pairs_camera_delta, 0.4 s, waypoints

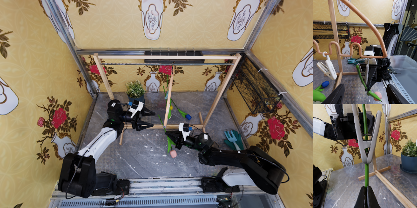R 63 159 738, -93 -34 16, 34 -62 71, 3. L -23 76 674, 99 10 -8, -13 73 -67, 65. Camera 894, 1 -64 -77

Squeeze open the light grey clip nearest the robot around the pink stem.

R: position x=+0 y=-2 z=+6 rotation rx=+2.3 ry=-0.4 rz=-1.2 grip=-3 | L: position x=+0 y=+0 z=+0 rotation rx=+0.1 ry=+0.0 rz=+0.0 grip=+1
